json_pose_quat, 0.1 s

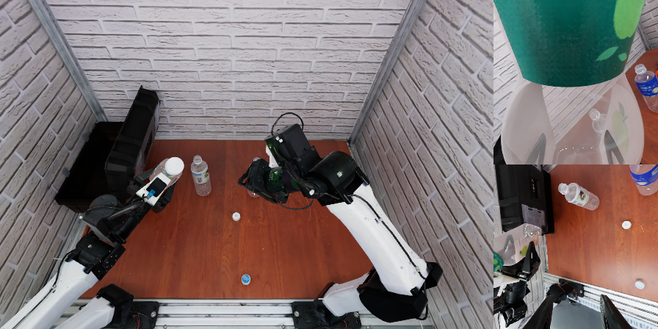R 223 -67 378, 38 57 -73, -7 -77 -64, 47. L 288 165 327, 90 -44 1, -36 -74 -57, 59. Camera -131 -51 893, 63 -1 -78, 0 -100 2
{"right": {"position": [0.223, -0.067, 0.378], "rotation": [0.326, -0.924, 0.096, -0.172], "gripper": 0.047}, "left": {"position": [0.288, 0.165, 0.327], "rotation": [0.055, -0.607, 0.359, -0.707], "gripper": 0.059}}

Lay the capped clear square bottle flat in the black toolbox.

{"right": {"position": [0.224, -0.064, 0.373], "rotation": [0.327, -0.928, 0.001, -0.177], "gripper": 0.046}, "left": {"position": [0.280, 0.200, 0.285], "rotation": [0.008, -0.683, 0.333, -0.650], "gripper": 0.047}}
